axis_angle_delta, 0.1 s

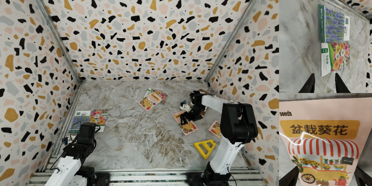R 333 -288 20, -8 12 -99, 34 -93 -14, 95. L 217 347 92, 58 34 -74, 79 1 62, 33. Camera -55 61 795, 64 -2 -77, -1 -100 1

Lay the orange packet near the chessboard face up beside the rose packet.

right position: 0.3 1.3 -0.6; rotation: -0.26 -0.96 0.02 1.6; gripper: 9.5
left position: 0.0 0.0 0.0; gripper: 3.4
